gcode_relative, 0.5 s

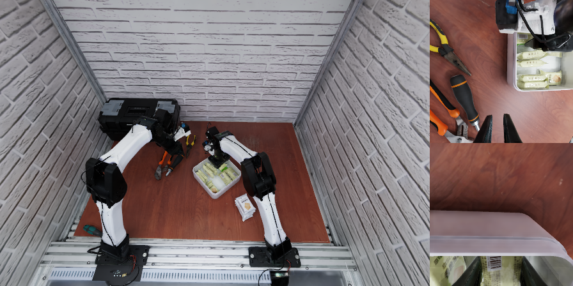R 426 -84 31, 13 2 -99, 69 -72 8, 39. L 408 104 156, 12 -43 -89, -74 -64 21, 16. Camera -114 -57 900, 61 0 -79, 1 -100 1

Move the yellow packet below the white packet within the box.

T1 G91 G1 X-38.8 Y-28.8 Z12.4 A-0.2 B0.3 C-1.3 S37.2
T2 G91 G1 X0.0 Y0.0 Z0.0 A0.0 B0.0 C0.0 S15.0
